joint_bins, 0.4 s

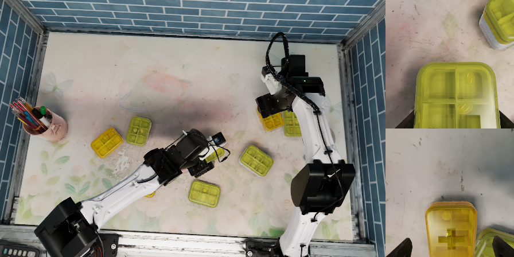R joints 2 130 113 -65 -3 -22, 475 -278 67, 13 7 -99, 40 -92 -1, 82. L joints -47 109 73 -20 8 9, 303 -62 74, 27 -50 -82, -86 -51 2, 70. Camera 174 -27 948, 23 1 -97, 5 -100 0

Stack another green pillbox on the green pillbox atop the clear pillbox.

128 128 128 128 128 128 225 113 146 153 119 131 131 185
